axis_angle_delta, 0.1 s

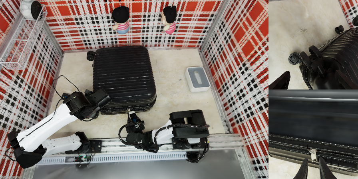R 151 30 109, 95 27 -15, 28 -96 2, 22. L 180 248 230, 58 30 -75, 79 -44 43, 76. Camera -166 17 930, 50 -1 -86, -4 -100 -1

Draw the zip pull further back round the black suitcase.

right position: 0.0 0.0 0.0; gripper: 2.3
left position: 1.0 0.3 -0.4; rotation: -0.46 0.46 0.76 12.1; gripper: 7.7
